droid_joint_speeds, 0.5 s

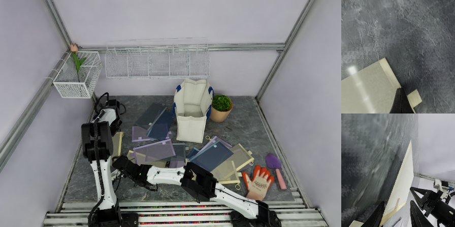R joints 72 156 122 4 18 -81, 275 344 34, 56 69 -46, 29 36 89, 38. L joints 6 131 100 -49 -18 -60, 468 408 17, 12 33 -94, 93 -37 -1, 0. Camera -109 70 900, 63 -2 -78, -2 -100 0

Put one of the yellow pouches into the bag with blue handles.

[0.00, -0.02, -0.01, 0.02, 0.00, -0.01, 0.78, 0.00, 0.00, 0.00, 0.00, 0.00, 0.00, 1.00]
